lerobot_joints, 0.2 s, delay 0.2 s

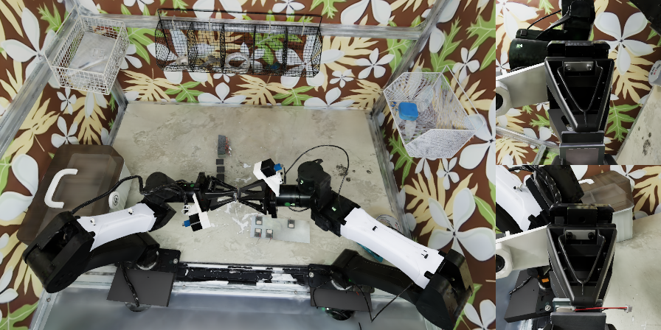R joints 48 57 38 5 -39 5, 134 12 278, 0 98 -19, 96 -6 -26, 28. L joints -35 59 13 63 53 61, 138 43 274, 0 -99 16, -27 -16 -95, 22. Camera -169 -16 926, 52 3 -85, 9 -100 2
{"right_j1.pos": 48.1, "right_j2.pos": 57.3, "right_j3.pos": 37.9, "right_j4.pos": 5.4, "right_j5.pos": -39.5, "right_j6.pos": 5.5, "right_grip.pos": 31, "left_j1.pos": -35.4, "left_j2.pos": 59.2, "left_j3.pos": 12.9, "left_j4.pos": 63.5, "left_j5.pos": 53.2, "left_j6.pos": 61.0, "left_grip.pos": 24}

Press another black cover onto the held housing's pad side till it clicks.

{"right_j1.pos": 50.4, "right_j2.pos": 59.5, "right_j3.pos": 37.9, "right_j4.pos": 8.4, "right_j5.pos": -36.9, "right_j6.pos": 6.3, "right_grip.pos": 16, "left_j1.pos": -35.3, "left_j2.pos": 59.1, "left_j3.pos": 12.9, "left_j4.pos": 63.5, "left_j5.pos": 53.2, "left_j6.pos": 61.0, "left_grip.pos": 10}
